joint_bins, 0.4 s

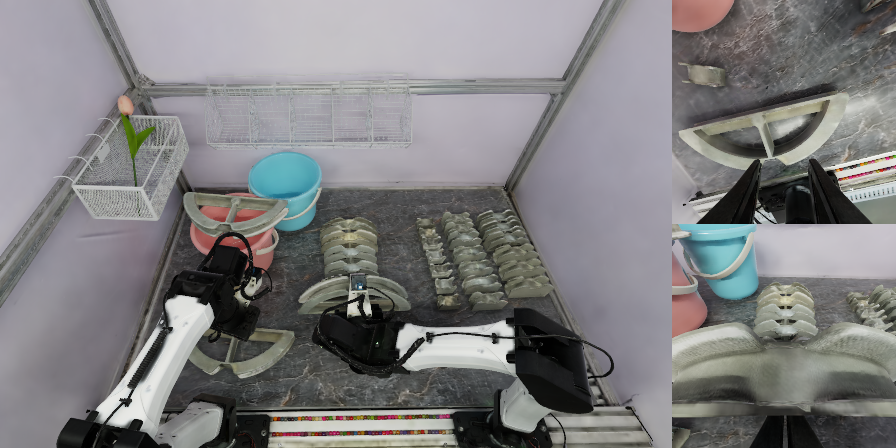R joints 72 98 60 -19 56 52, 248 10 131, 88 3 -47, 3 -100 0, 5. L joints -11 63 54 -71 -1 9, 191 268 130, 16 -3 -99, -33 -94 -3, 46. Camera -122 62 864, 64 -1 -77, -1 -100 0

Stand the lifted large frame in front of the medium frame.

122 147 116 171 124 122 0 128 128 128 128 128 128 128
